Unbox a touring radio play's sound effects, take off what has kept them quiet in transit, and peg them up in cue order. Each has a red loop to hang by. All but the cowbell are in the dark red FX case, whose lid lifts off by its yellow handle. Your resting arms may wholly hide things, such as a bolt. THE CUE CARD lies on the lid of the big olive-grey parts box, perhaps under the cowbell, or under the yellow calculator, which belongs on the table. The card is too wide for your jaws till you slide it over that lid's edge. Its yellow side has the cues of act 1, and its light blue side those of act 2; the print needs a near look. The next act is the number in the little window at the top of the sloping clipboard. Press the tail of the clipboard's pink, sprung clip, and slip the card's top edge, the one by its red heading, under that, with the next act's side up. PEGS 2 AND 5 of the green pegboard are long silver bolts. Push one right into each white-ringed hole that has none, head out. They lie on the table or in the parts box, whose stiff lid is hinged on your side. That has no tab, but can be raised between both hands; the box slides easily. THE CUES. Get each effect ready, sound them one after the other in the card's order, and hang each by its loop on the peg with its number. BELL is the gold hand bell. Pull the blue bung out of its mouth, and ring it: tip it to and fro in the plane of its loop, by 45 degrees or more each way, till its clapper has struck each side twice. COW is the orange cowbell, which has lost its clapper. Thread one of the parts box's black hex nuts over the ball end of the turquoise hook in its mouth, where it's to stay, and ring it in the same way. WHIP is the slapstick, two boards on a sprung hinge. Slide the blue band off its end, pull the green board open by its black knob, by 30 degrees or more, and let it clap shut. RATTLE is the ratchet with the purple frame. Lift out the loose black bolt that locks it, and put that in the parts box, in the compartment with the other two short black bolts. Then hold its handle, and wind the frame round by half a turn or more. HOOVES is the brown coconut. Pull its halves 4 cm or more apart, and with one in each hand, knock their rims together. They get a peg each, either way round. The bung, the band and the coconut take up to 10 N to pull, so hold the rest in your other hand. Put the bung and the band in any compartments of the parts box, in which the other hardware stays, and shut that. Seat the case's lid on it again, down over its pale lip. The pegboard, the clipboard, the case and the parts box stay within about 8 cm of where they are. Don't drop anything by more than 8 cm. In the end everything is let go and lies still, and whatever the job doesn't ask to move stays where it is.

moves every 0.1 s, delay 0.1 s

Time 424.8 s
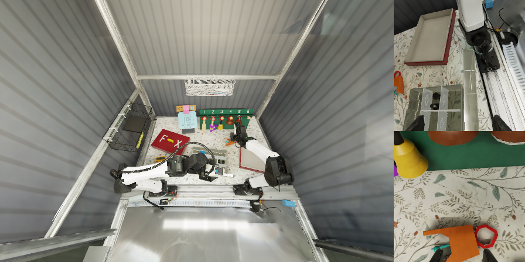C551 R573698390503568573600497500034 L525656303581559507485532406061

R487506463480506501500
R487509458477506500500
R489508463480505500500
R488509462478505499500
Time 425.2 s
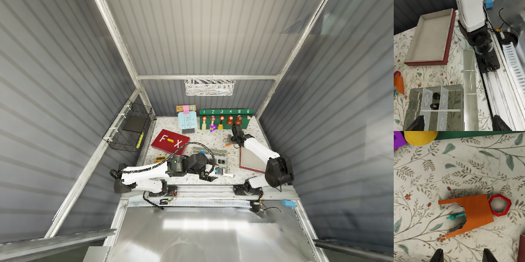C551 R566698381501580560600499499034 L525656303581559507485532406061

R487513457475506499500
R488512462478505499500
R487511458476505500500
R486511455474505500500
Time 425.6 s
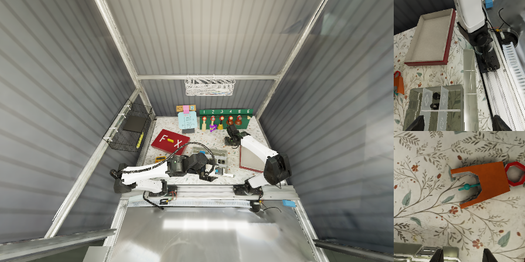C551 R560700371502589546600500497034 L525656303581559507485532406061

R488509461477504499500
R486510457476504499500
R486509454475505499500
R488507458477504499500
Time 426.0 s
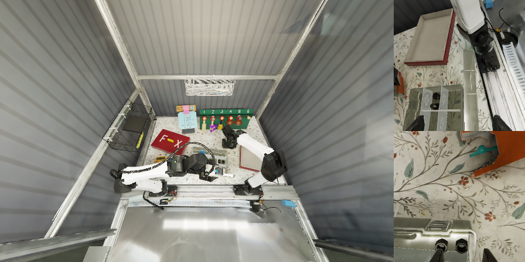C551 R554702362501596529600501495034 L525656303581559507485532406061

R490506460478504499500
R493505462479504499500
R493504463480503498500
R494503466482502498500
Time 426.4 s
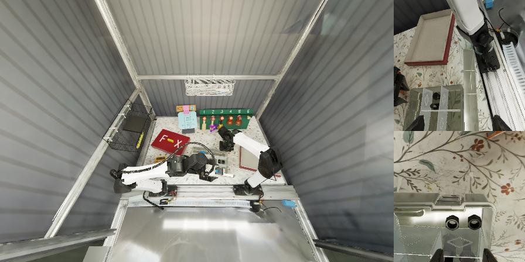C551 R548704354499599513600502493034 L525656303581559507485532406061

R498501471485502497500
R500500474486502497500
R501500476487502496500
R501500477488502496500
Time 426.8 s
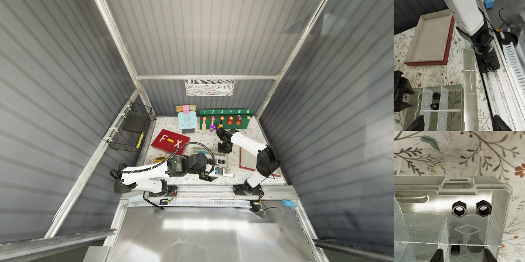C551 R545704350497600505600503492034 L525656303581559507485532406061

R501500476488501496500
R502500477488501496500
R502500477488501496500
R503499479489501496500
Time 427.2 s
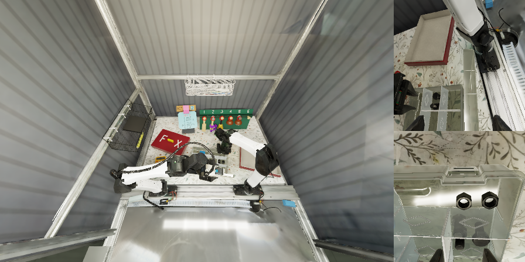C551 R544705347497600500600503491034 L525656303581559507485532406061

R505498481490501496500
R506497483492501496500
R507498484492501495500
R508498485492501495500
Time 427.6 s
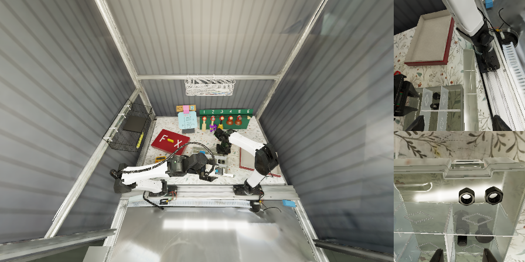C551 R543705346496600498600504491034 L525656303581559507485532406061

R508498485492501495500
R507498486493500496500
R507499488495500496500
R505499491496500497500
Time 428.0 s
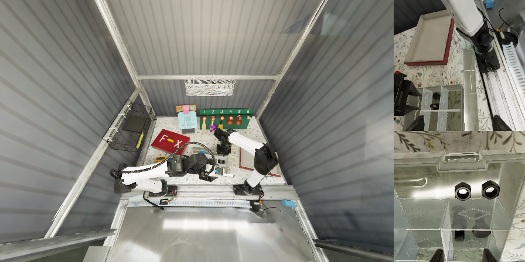C551 R543704344498600494600501490034 L525656303581559507485532406061

R503499494498500498500
R502500498
hold
hold
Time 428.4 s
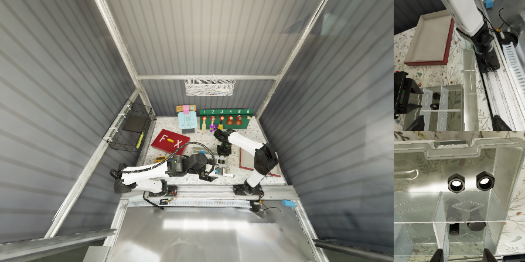C551 R544704342500600491600499490034 L525656303581559507485532406061

hold
R500505514497500500500
R499509528494501501500
R499512534493501502500
R502511532493500502500
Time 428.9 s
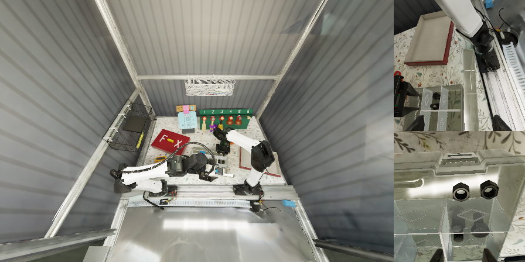C551 R543706347501599488599498489034 L525656303581559507485532406061

R502505516495498502500
R501500505497498502500
R502506496498498501500
R502514493
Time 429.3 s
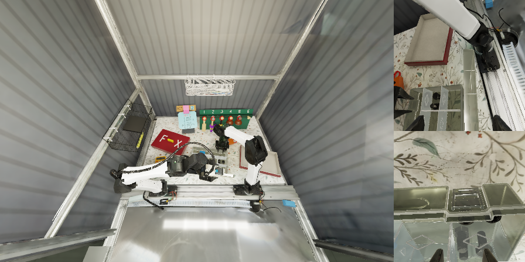C551 R543708354500599484599498488033 L525656303581559507485532406061

R502522492
R502527492
R500519497
R498518499
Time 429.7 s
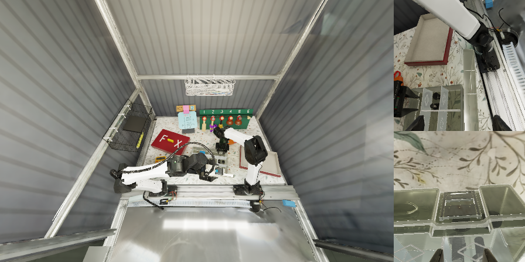C551 R544713351501598482599497489033 L525656303581559507485532406061

R498518498
R499520495
R499516495
R498514497
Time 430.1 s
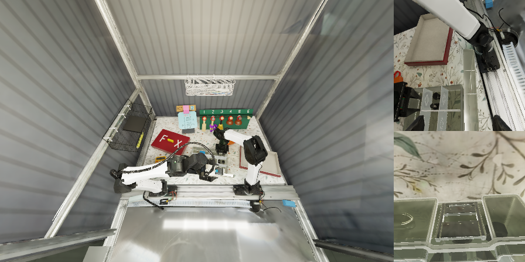C551 R544717351500599483599498489033 L525656303581559507485532406061

R498514496
R499516495
R499516494
R499516494
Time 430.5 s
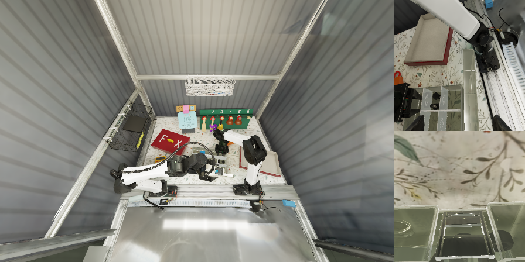C551 R544719351500599484599498489033 L525656303581559507485532406061

R499512495
R500509496
R500507496
R500507496
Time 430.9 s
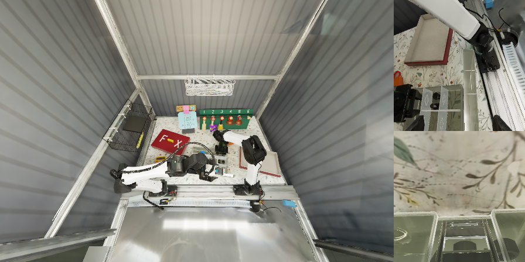C551 R544721351500599484599499489033 L525656303581559507485532406061

R500507495
R501507495
R501505496
R500503498
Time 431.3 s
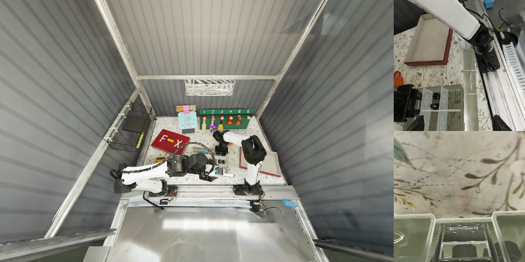C551 R544722350500599483599499489033 L525656303581559507485532406061

hold
hold
hold
hold
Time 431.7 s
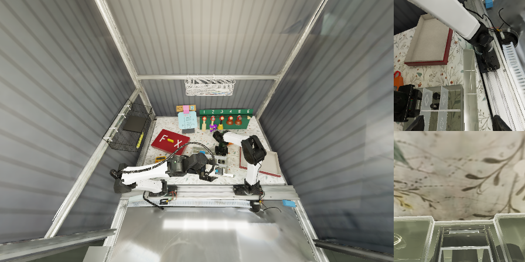C551 R544723350499599483599499489033 L525656303581559507485532406061

R500500499499500500467
R500500499499500500467
R500500499499500500481
R500500499499500500481
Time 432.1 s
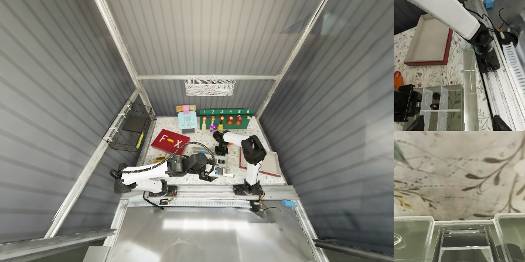C551 R544723350499599483599499489020 L525656303581559507485532406061

R500500500499500500481
hold
hold
hold
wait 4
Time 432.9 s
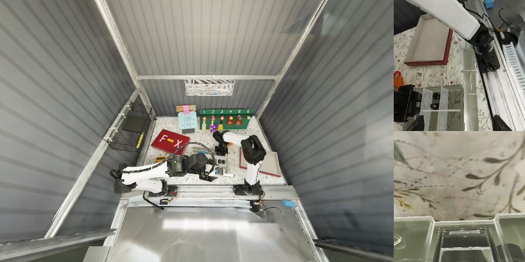C551 R544723350499598482599499489020 L525656303581559507485532406061

R501495501
R501491502
R501485503
R501478505
R501473507
R502470507
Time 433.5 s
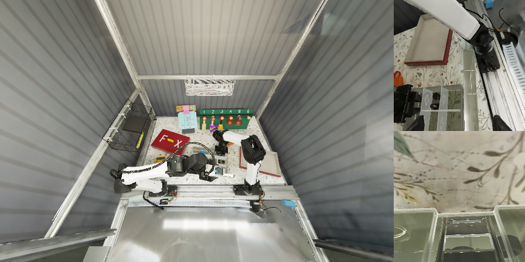C551 R543719350499598480599499489020 L525656303581559507485532406061

R504468507
R505466506
R505460506503498500490
R506454504503497501490
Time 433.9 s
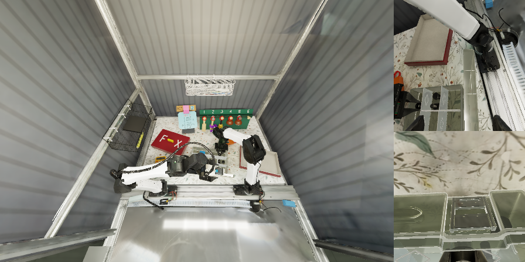C551 R543713352499598480599499489020 L525656303581559507485532406061

R509459506504491502490
R512465508505485502490
R515473511506479503490
R515477514507474504490
